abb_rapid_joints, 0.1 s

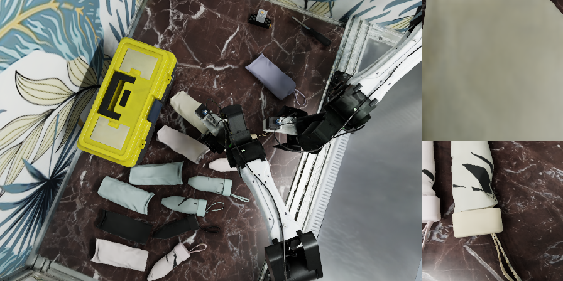R joints 64 62 37 -37 22 40, 168 -106 102, 52 23 -82, 33 -94 -6, 83. L joints -51 118 86 -27 -18 -25, 359 -54 70, 53 -19 -83, -36 -93 -2, 66. Camera 312 72 909, 4 -11 -99, -94 -35 0
T_ROB_R: MoveAbsJ [64.1,61.7,37.1,-37.5,21.9,39.7], vmax, fine, tool0;
T_ROB_R: g_MoveTo 83.1;
T_ROB_L: MoveAbsJ [-50.8,117.9,86.2,-27.0,-17.8,-24.9], vmax, fine, tool0;
T_ROB_L: g_MoveTo 66.1;

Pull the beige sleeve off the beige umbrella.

T_ROB_R: MoveAbsJ [67.4,55.5,37.8,-50.5,29.5,49.4], vmax, fine, tool0;
T_ROB_R: g_MoveTo 84.0;
T_ROB_L: MoveAbsJ [-52.7,127.5,95.4,-28.1,-25.9,-36.6], vmax, fine, tool0;
T_ROB_L: g_MoveTo 25.5;
